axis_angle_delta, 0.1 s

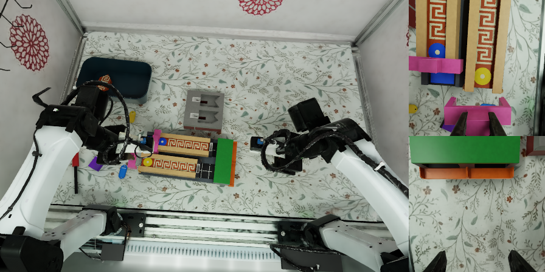R 210 -163 132, 3 33 -94, 100 -7 0, 67. L 195 246 143, -1 -33 -95, -100 0 0, 21. Camera 25 37 800, 34 0 -94, 5 -100 2

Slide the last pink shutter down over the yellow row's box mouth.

right gripper: 6.6
left position: -0.6 -1.1 0.9; rotation: -0.18 -0.17 -0.97 2.8; gripper: 0.6
